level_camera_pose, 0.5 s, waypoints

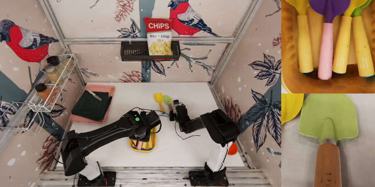R 232 849 558, -13 56 82, 99 0 16, 23. L -5 715 306, 3 98 22, 99 1 -17, 33. Camera 874, 0 76 65, 100 1 0
R558712390487556582599500516023 L499679326503598522599501483033

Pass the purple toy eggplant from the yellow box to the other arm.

R558713389487556582599500516046 L499691334502599511598501478033
